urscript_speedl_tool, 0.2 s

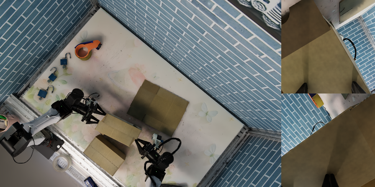R -17 1236 -153, -72 14 68, -30 82 -48, 0. L -207 1235 -35, 84 32 -43, 54 -50 68, 59. Camera 1355, 0 100 8, 100 0 0

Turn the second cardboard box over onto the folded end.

speedl(in_tool([-0.002, -0.004, 0.003, -0.01, -0.01, -0.02]), a=5) # right
rq_move(255) # right
speedl(in_tool([0.000, 0.000, 0.000, -0.01, 0.00, 0.01]), a=5) # left
rq_move(89) # left
